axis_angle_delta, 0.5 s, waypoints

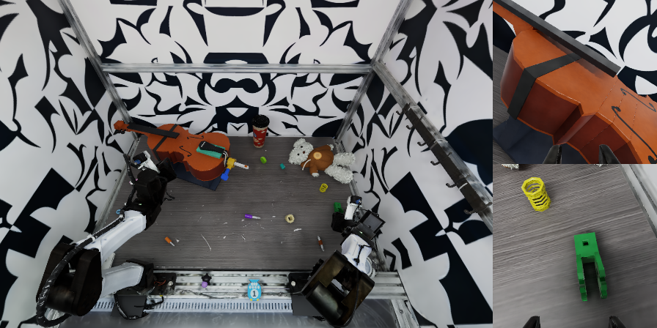R 235 -435 70, 73 -10 -68, -23 -97 -10, 43. L 389 272 224, 98 9 -18, 16 -86 48, 24. Camera -137 -39 897, 61 -1 -79, 0 -100 1

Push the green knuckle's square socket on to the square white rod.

right position: 1.6 -1.6 -1.0; rotation: -0.61 -0.59 0.52 11.0; gripper: 4.4
left position: 0.4 -0.2 0.0; rotation: 0.58 0.63 -0.52 1.3; gripper: 2.4
